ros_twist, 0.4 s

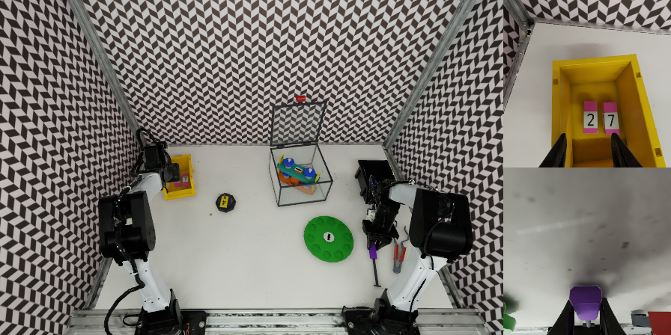R 234 -353 17, -35 5 -93, -17 -99 1, 21. L 500 385 109, 68 9 -72, 13 -99 0, 42. Camera -117 62 886, 63 1 -77, 0 -100 -1

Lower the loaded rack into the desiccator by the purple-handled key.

right_twist: {linear: {x: -0.001, y: -0.001, z: 0.000}, angular: {x: 0.00, y: 0.00, z: 0.00}}
right_gripper: {position: 0.005}
left_twist: {linear: {x: 0.000, y: 0.000, z: 0.000}, angular: {x: 0.00, y: 0.00, z: 0.00}}
left_gripper: {position: 0.042}
